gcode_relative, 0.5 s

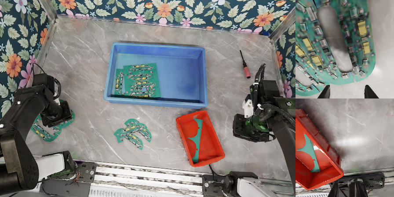R 170 -293 154, -1 1 -100, -17 -99 0, 18. L 186 366 37, -1 1 -100, 50 -86 -1, 44. Camera -10 16 824, 38 2 -92, 10 -99 2

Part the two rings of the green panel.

T1 G91 G1 X0.0 Y0.0 Z0.0 A0.0 B0.0 C0.0 S18.2
T2 G91 G1 X-0.3 Y-0.1 Z-0.1 A-0.1 B0.1 C-48.7 S43.9
